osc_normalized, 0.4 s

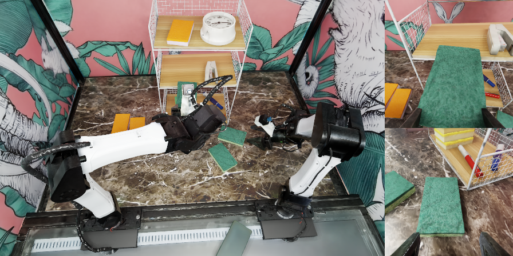R 304 -247 52, 41 80 -45, 90 -44 4, 67. L 285 27 274, 94 7 -34, 6 -100 -3, 57. Camera -190 38 838, 57 -4 -82, -6 -100 0

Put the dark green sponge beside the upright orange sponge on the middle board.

[0.002, -0.001, 0.001, 0.001, -0.011, 0.002, -0.47, 0.001, 0.003, -0.001, 0.004, 0.000, -0.002, 0.65]
